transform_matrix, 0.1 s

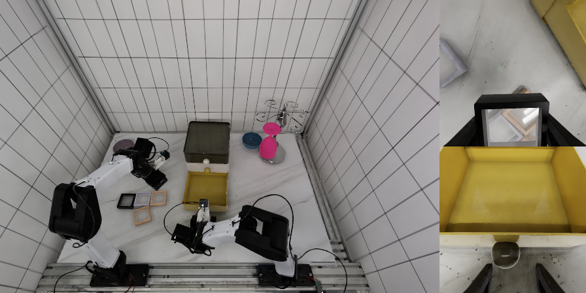R 216 -1 33, 77 -4 -64, -5 -100 1, 50. L 361 220 106, 24 -15 -96, -61 -79 -2, 69. Camera -127 -62 902, 65 0 -76, 0 -100 0
right matrix: 0.636 -0.051 0.770 0.216 -0.027 -0.999 -0.044 -0.001 0.771 0.007 -0.636 0.033; gripper: 0.050
left matrix: 0.757 -0.608 0.237 0.361 -0.589 -0.793 -0.153 0.220 0.282 -0.024 -0.959 0.106; gripper: 0.069

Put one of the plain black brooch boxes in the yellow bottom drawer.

right matrix: 0.586 -0.095 0.804 0.201 -0.039 -0.995 -0.089 -0.007 0.809 0.021 -0.587 0.046
left matrix: 0.640 -0.738 0.214 0.338 -0.704 -0.675 -0.219 0.182 0.306 -0.011 -0.952 0.120; gripper: 0.058
